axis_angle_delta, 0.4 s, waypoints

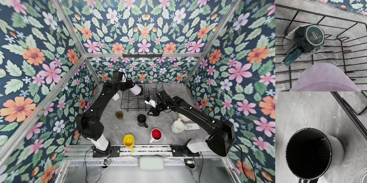R 247 -35 172, 4 61 -79, 80 -49 -34, 42. L 453 119 271, 58 -52 -63, -10 -81 58, 69. Camera -48 64 801, 63 0 -77, -1 -100 0

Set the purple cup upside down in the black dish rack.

right position: -1.3 -2.3 -1.3; rotation: -0.89 -0.02 0.45 24.2; gripper: 4.2
left position: 4.1 2.6 -2.7; rotation: 0.99 0.06 -0.08 19.1; gripper: 2.9
